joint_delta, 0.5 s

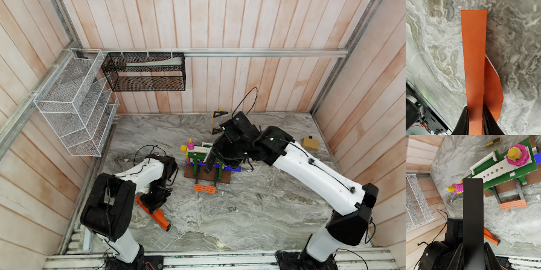R joints 49 96 104 -59 3 85, 291 16 283, 43 45 -78, -45 -64 -62, 23. L joints -21 97 57 -71 -8 -71, 190 258 37, -28 25 -93, 70 -60 -37, 16. Camera -123 71 887, 63 -2 -78, -2 -100 0

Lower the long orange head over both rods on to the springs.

R500500500500500500477 L499471555416500500484
